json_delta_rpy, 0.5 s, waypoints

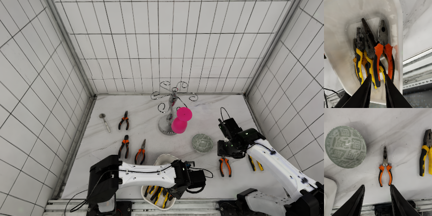R 221 -246 130, 25 -4 -97, -14 -99 1, 50. L 79 24 82, 17 11 -98, -61 -77 -19, 26. Camera -132 57 884, 65 0 -76, -1 -100 -1

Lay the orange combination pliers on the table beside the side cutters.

{"right": {"rotation": {"roll": -0.1, "pitch": 0.1, "yaw": 0.0}}, "left": {"position": {"x": 6.7, "y": 6.5, "z": -37.8}, "rotation": {"roll": 0.4, "pitch": 0.9, "yaw": -1.1}, "grip": 0.27}}
